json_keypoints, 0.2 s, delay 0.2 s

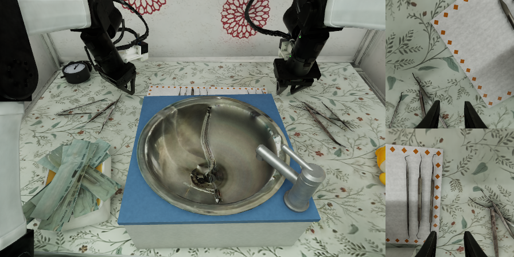R 471 -227 84, 26 -1 -97, 4 -100 2, 34. L 486 226 77, 21 -15 -97, -61 -79 -1, 29. Camera -71 13 486, 70 3 -72, 3 -100 -2
{"right": {"points": [439.9, -225.7, 200.3, 470.0, -199.8, 83.8, 472.1, -253.8, 84.9]}, "left": {"points": [460.4, 243.8, 192.5, 471.0, 206.9, 76.2, 500.7, 245.5, 76.9]}}

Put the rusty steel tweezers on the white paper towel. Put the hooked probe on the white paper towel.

{"right": {"points": [414.2, -291.1, 202.7, 450.0, -257.5, 89.8, 459.4, -311.5, 90.1]}, "left": {"points": [452.5, 317.8, 204.5, 447.6, 274.3, 90.0, 490.9, 298.5, 89.7]}}
